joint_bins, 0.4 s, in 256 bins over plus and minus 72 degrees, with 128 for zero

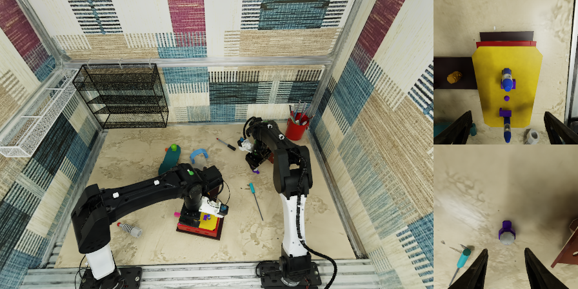R joints 8 128 105 -67 0 -34, 431 -248 49, -1 0 -100, 65 -76 -1, 48. L joints -58 106 87 -71 -2 46, 188 14 118, 1 1 -100, -97 24 -1, 88. Camera -122 -65 881, 63 0 -77, -3 -100 -2

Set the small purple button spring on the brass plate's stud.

128 130 124 134 128 128 128 128 128 128 128 128 128 237
